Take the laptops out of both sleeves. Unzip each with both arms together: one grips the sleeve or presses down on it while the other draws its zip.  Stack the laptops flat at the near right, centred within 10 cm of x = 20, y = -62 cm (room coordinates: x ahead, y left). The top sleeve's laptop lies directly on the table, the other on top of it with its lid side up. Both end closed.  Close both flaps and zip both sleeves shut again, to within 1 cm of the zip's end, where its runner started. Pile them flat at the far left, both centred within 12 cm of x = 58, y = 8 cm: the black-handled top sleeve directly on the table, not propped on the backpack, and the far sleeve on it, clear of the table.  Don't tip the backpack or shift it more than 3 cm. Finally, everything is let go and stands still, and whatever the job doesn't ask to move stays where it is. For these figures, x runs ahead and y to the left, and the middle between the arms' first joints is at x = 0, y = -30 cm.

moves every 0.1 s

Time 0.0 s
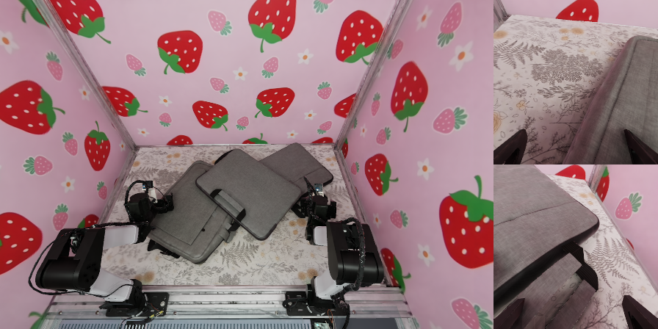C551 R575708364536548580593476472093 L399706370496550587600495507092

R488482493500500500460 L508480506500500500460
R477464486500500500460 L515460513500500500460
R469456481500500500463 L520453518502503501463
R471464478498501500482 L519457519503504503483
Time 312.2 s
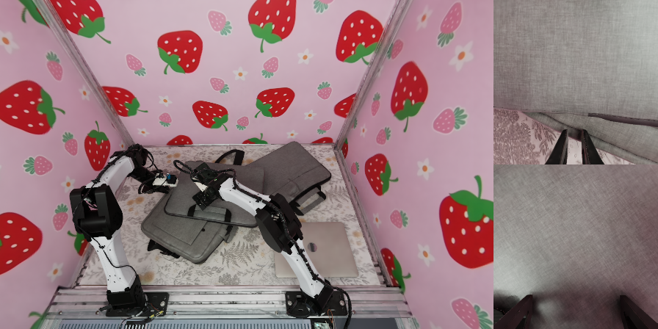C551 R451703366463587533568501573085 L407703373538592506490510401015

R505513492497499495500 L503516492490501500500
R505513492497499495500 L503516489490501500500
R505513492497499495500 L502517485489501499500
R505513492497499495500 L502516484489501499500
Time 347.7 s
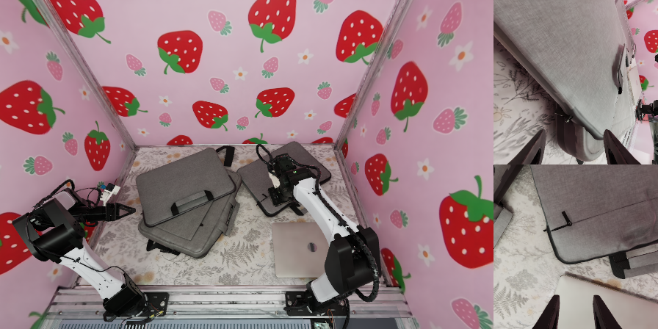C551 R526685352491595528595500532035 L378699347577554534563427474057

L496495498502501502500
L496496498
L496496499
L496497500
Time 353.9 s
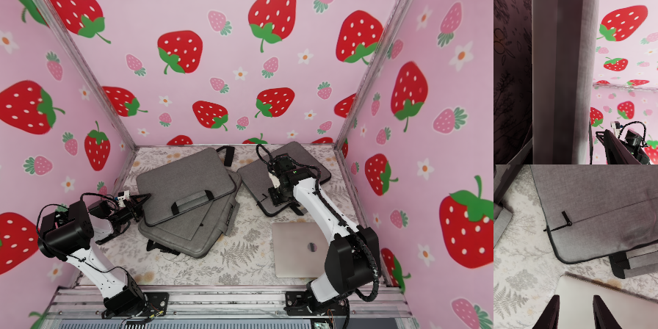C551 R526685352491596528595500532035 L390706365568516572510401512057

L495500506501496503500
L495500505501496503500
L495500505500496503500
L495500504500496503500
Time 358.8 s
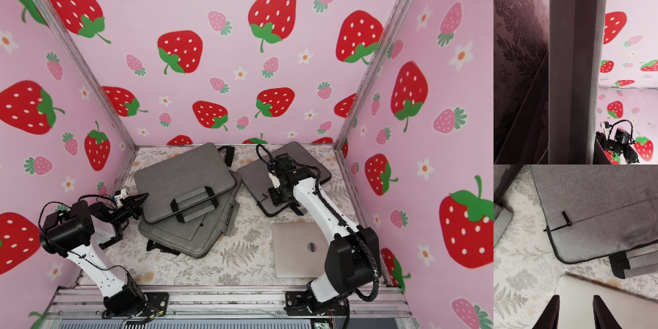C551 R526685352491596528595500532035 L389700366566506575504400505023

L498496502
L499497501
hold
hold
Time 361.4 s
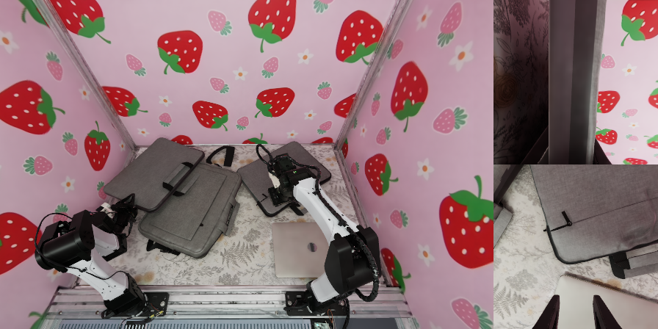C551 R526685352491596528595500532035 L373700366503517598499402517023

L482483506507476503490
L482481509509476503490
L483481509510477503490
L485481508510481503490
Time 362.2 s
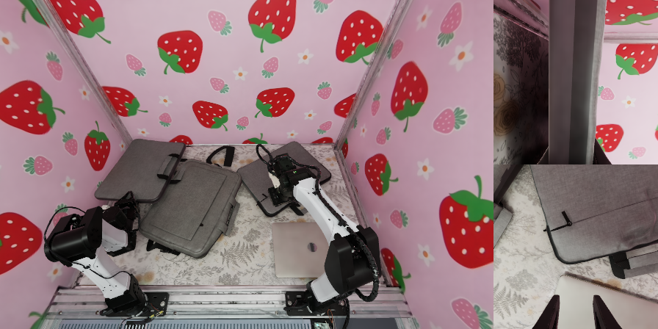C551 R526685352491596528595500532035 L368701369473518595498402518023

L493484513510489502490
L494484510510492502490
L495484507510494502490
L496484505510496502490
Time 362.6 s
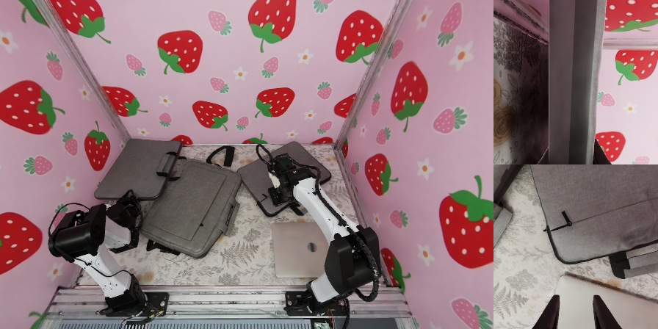C551 R526685352491596528595500532035 L367701371469517593498402517023

L496482505510496502490
L496482505510496502490
L495482504510496501490
L495481504510496501490
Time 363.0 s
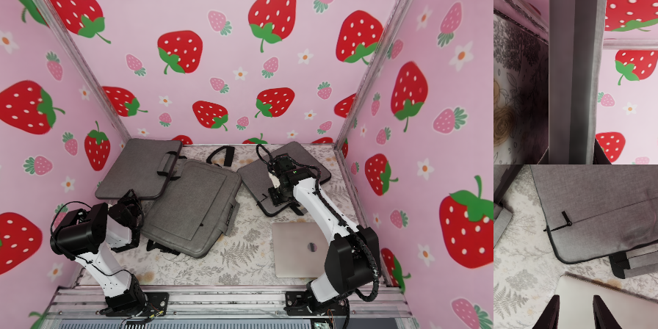C551 R526685352491596528595500532035 L367701372468517593497401517023

L495481502509497502490
L495481502508497502490
L495483501507498502490
L495486500506498502490
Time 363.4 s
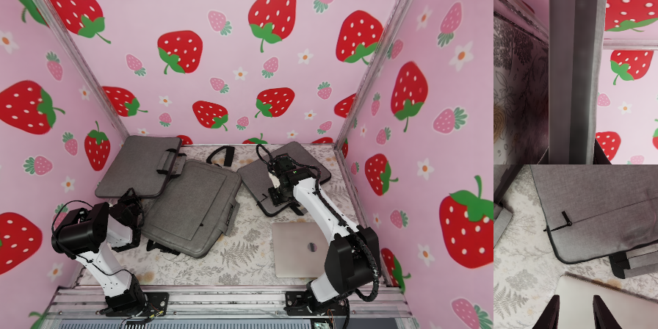C551 R526685352491596528595500532035 L368700373468513594497401513023

L495488500505498502490
L496490499504498502490
L496490499504498502490
L496490500504498502490
L496490500504498502490
L496490500504498501490
L496490499504498501490
L496490500504498501490
L496490500504498502490
L496490500504498502490
L497490500504498501490
L492492500504498501490
L488493501504499501490
L484496502504499501490
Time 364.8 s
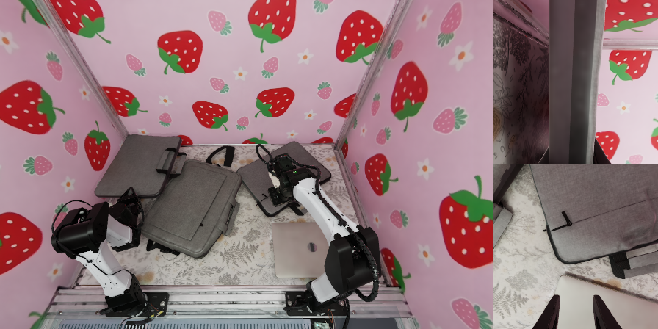C551 R526685352491596528595500532035 L367699373468512594498401512023

L482498502504499501490
L485498500503498501490
L486500498503498501490
L486502497502497501490
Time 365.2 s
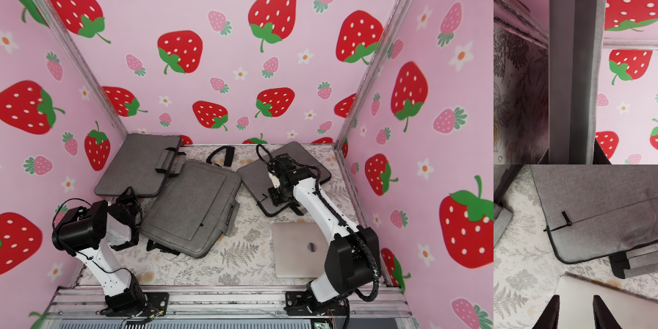C551 R526685352491596528595500532035 L366700375470511595498401511023

L486503497502497501490
L487505497501496501490
L488507497501496501490
L488507498500496501490
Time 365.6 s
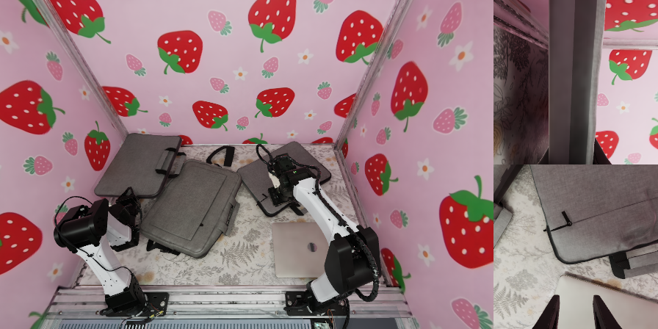C551 R526685352491596528595500532035 L365701375470510595498401510023

L487506498500496500490
L487505498500496500490
L488504498499496500490
L488504497499496500490
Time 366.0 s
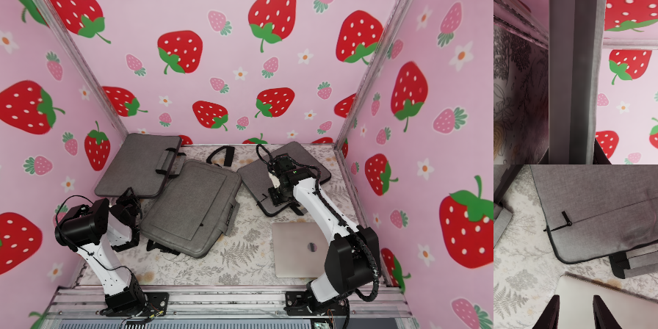C551 R526685352491596528595500532035 L365701375470510595498400510023

L488504498499496500490
L488504498499496500490
L488504498499496500490
L488504497499496500490
L488504498499496500490
L488504498499496500490
L488504497499496500490
L488504497499496500490
L488504498499496500490
L492506497499498500490
L496509497498499500490
L496512497497499500490
L495515497497499500490
L495518497496499499490
L495520497496499499490
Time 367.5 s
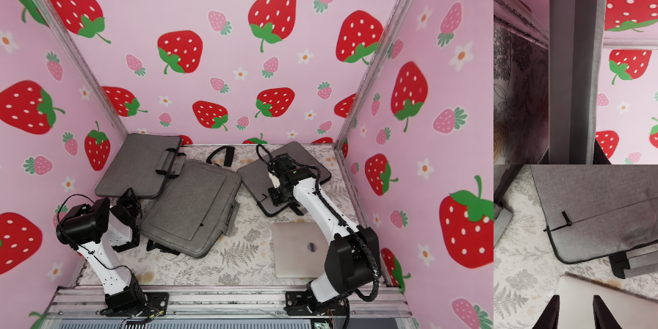C551 R526685352491596528595500532035 L365702375470509595498400509023

L495521497495499499490
L495523497495499499490
L495523497495499499490
L495522497494499499490
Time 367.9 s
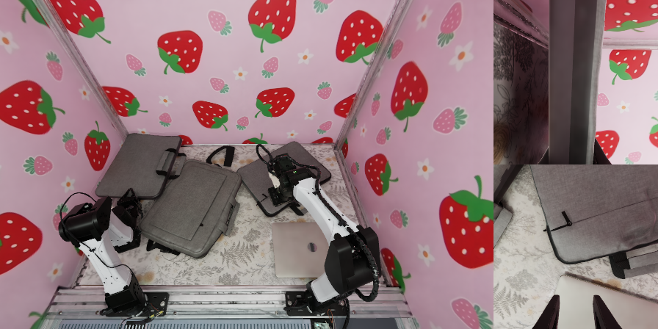C551 R526685352491596528595500532035 L365703375470508595499400508023

L495520497494499498490
L495520497494499498490
L495520497494499499490
L495520497494499499490
L495520497494499498490
L495520497494499498490
L495520497494499499490
L495520497494499499490
L495520497494499498490
L495520497494499498490
L495520497494499499490
L495520497494499499490
L500500500500500500490
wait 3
L500501495498500498490
L500501490497499497490
L500506490495499497490
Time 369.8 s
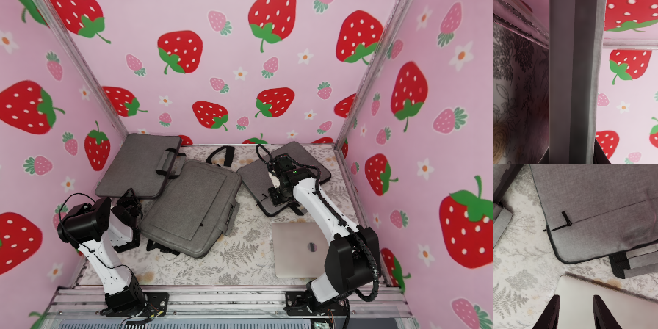C551 R526685352491596528595500532035 L365703375470509595498400509023

L500510490494499496490
L499515490494499496490
L499519489492499496490
L499522489491498496490
L499525489490498495490
L499526488489498495490
L499526488489498495490
L499526488489498495490
L499526489489498495490
L499526488489498495490
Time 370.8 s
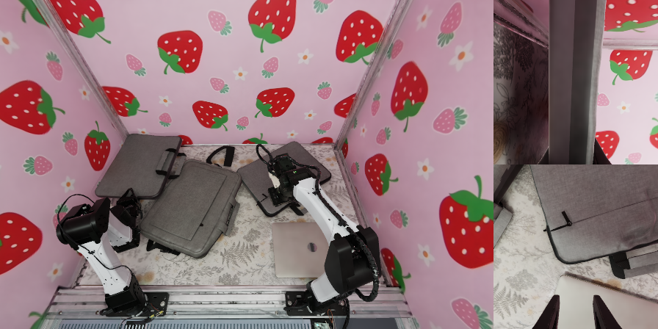C551 R526685352491596528595500532035 L365703374470510595497401510023

L499525489490498495490
L499523491490499496490
L498520495492499496490
L498518497493499497490
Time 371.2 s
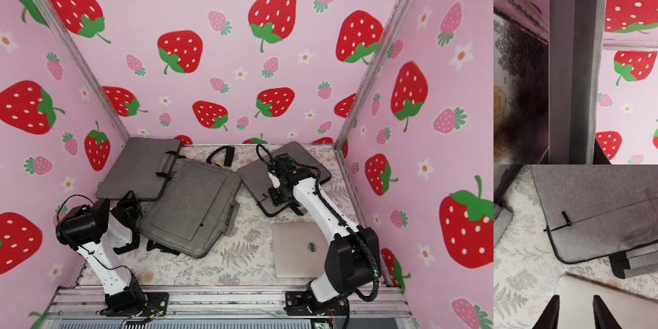C551 R526685352491596528595500532035 L365704372470513595496401512023

L498517497493499497490
L498517497493499497490
L499515497494499498490
L499511498495499499490
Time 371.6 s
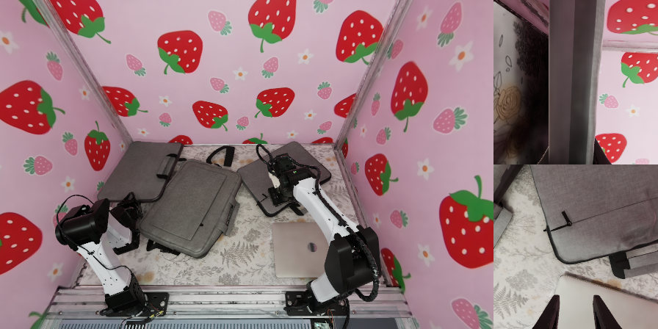C551 R526685352491596528595500532035 L365708372470518594494402517023

L499505499
L499503499
L499503499
L499504499
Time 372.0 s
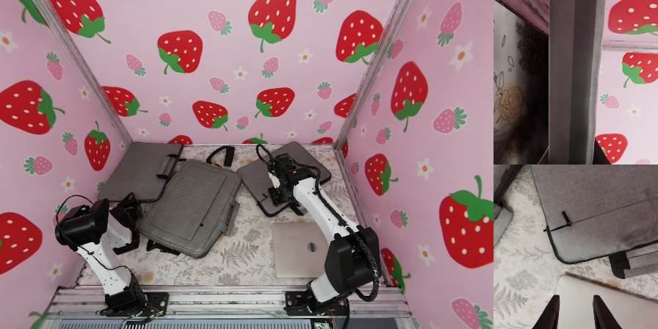C551 R526685352491596528595500532035 L365708372470518594494402517023

L499504499
L499504499
L499504499
L499504499
L499503499
L499503499
L499503499
L498504501
L497504503
L497506504498499499490
L497507505497499499490
L497507505497499499490
L497507503497499499490
L498507502498499499490
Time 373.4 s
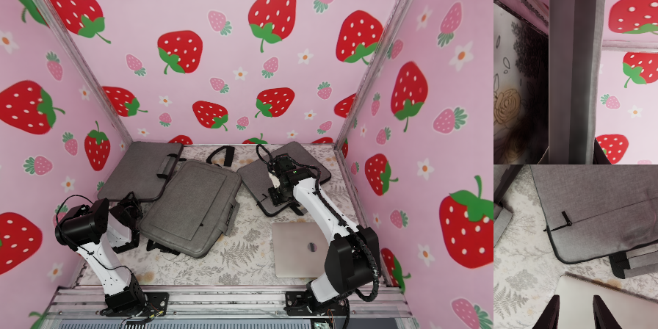C551 R526685352491596528595500532035 L365708373470519594494402518023

L498507501498499499490
L498507501
L498507501
L498507501
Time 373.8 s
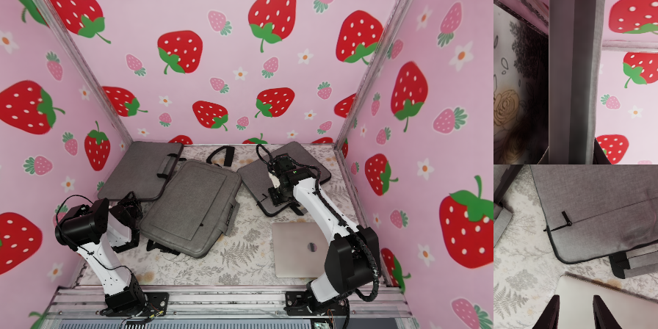C551 R526685352491596528595500532035 L365708373470519594494402518023

L498507500
L498507499
L499506498
L499506498
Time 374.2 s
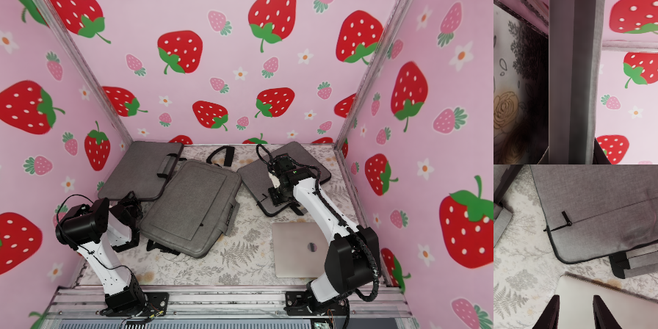C551 R526685352491596528595500532035 L365708374471519594494402518023

L499505498
L499505497
L499505497
L499505497
L499505498
L499504498
L499504498
L499504498
L499504498
L499504498
L499503498
L499502498
L499502498
L499502498
L499502498
L499502498
L499502498
L499502498
L499502498
L499502498
L499502498
L499503499492499497540
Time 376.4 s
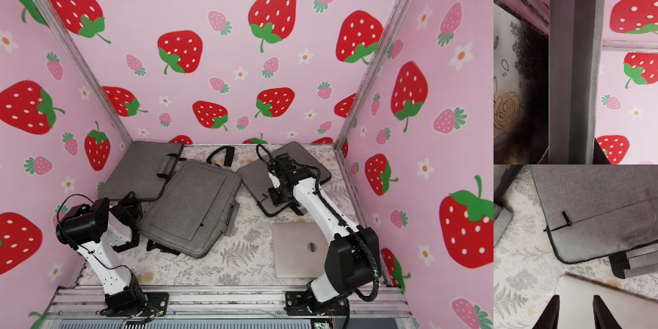C551 R526685352491596528595500532035 L364709373469521593493402519027

L499504501486499495540
L503502504481502492540
L500500500500500500512
L500500500500500500507
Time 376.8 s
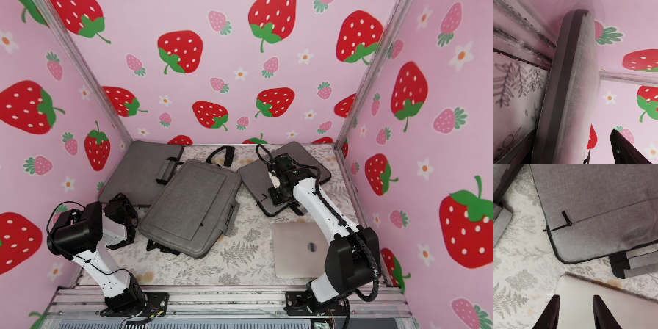C551 R526685352491596528595500532035 L353712367451532581485405528071

L507502503505504501500
L516501509501509500500
L522502514501514499500
L530502519501518499500
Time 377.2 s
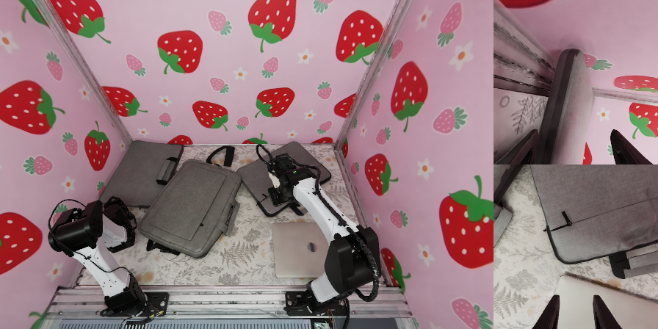C551 R526685352491596528595500532035 L348712363441529575483404523071

L532502521501520498500
L533502521501521499500
L533502522501521499500
L533502522501521499500
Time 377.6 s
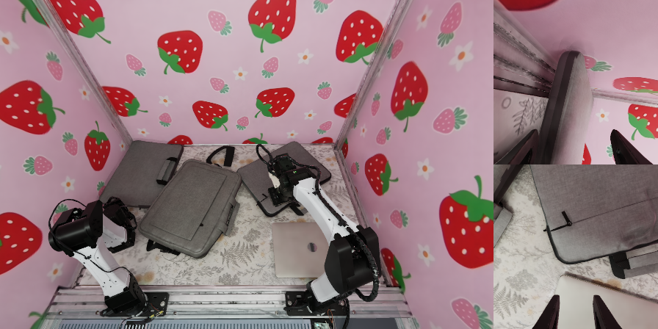C551 R526685352491596528595500532035 L347712363440528575483404523071

L533502522500521499500
L533502522500521499500
L537486517495526495500
L540471511491532491500
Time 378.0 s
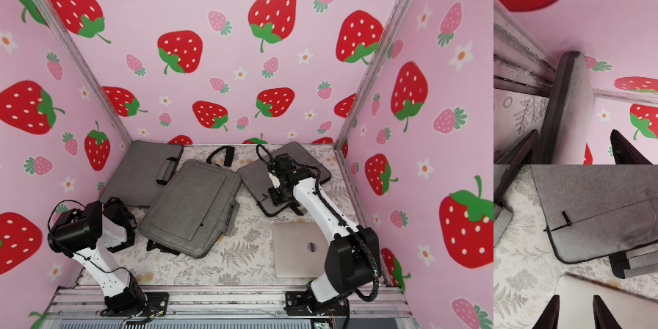C551 R526685352491596528595500532035 L348712362442533574482406528071

L539472511492531491500
L537475517500527492500
L536485524504525494500
L533482528509523496500
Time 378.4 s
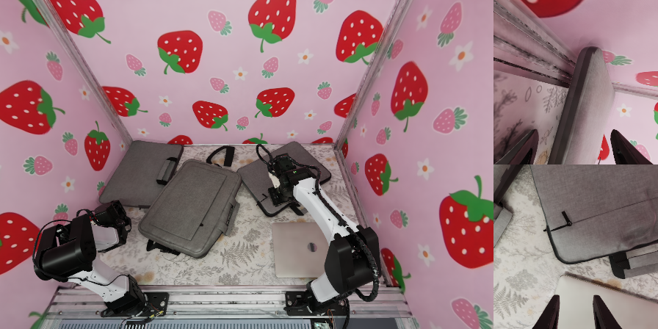C551 R526685352491596528595500532035 L351712357450548572477413543071

L529470532514521498500
L528470531514520499500
L526470530514519499500
L522471528513517499500
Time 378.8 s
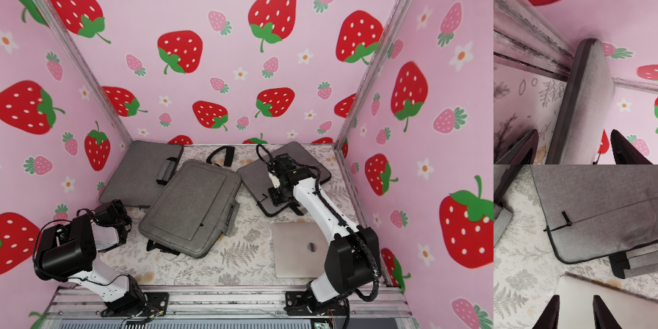C551 R526685352491596528595500532035 L352712358453548574478413543071

L520472525513515499500
L517476520511513499500
L514483514508510499500
L510491509505507499500
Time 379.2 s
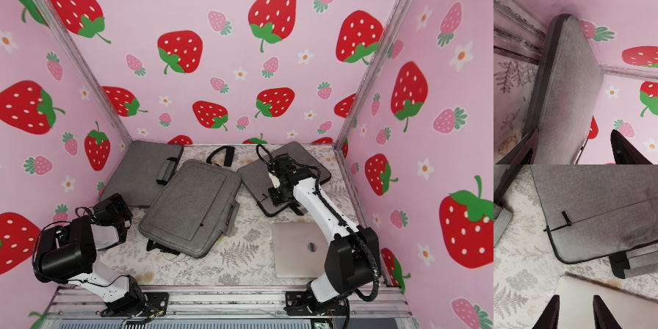C551 R526685352491596528595500532035 L355706364460541582482409537071

L508497505502505499500
L505500502501503499500
L502501500
hold
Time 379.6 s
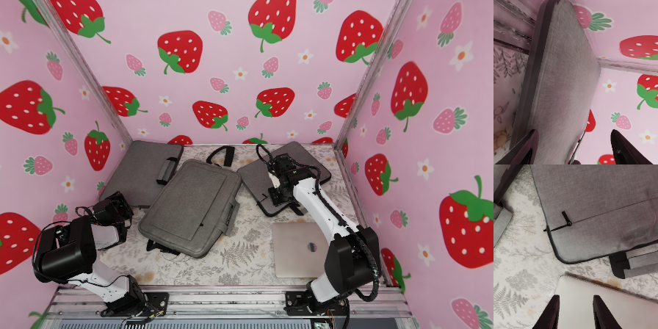C551 R526685352491596528595500532035 L357705365464539585483408535071

L500502499
L499502499
L499502499
L499502499
L499502499
L499502499
L500502499
L500502499
L510496509494504500460
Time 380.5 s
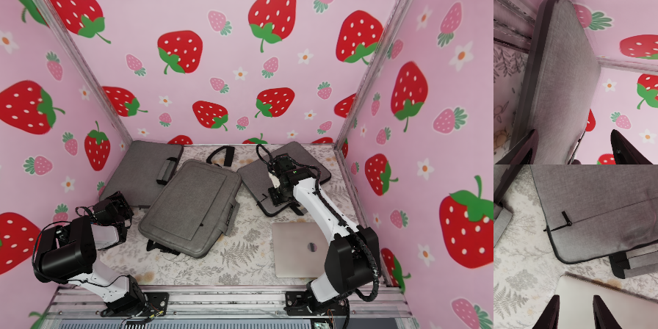C551 R526685352491596528595500532035 L357705365465540585483408536062

L519490519489509500460
L521488520488510501460
L523490520485511501468
L527503516479512500477
